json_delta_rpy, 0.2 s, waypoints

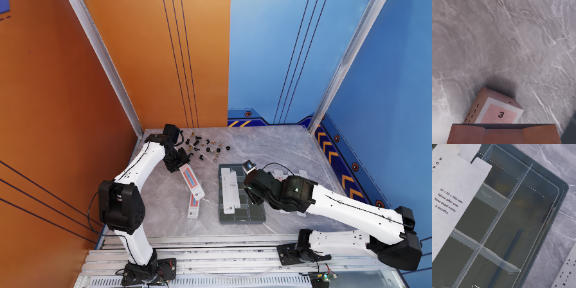R 214 -139 223, 69 6 -72, 37 -88 29, 69. L 383 162 160, 23 -22 -95, 35 -89 30, 48. Camera -123 35 847, 67 -4 -74, -10 -99 -3

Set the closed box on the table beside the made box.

{"right": {"position": {"x": -9.9, "y": -31.8, "z": -17.7}, "rotation": {"roll": 0.9, "pitch": 5.8, "yaw": -3.1}, "grip": 0.73}, "left": {"position": {"x": -0.9, "y": 5.0, "z": -11.0}, "rotation": {"roll": 2.6, "pitch": 3.9, "yaw": -6.4}, "grip": 0.38}}
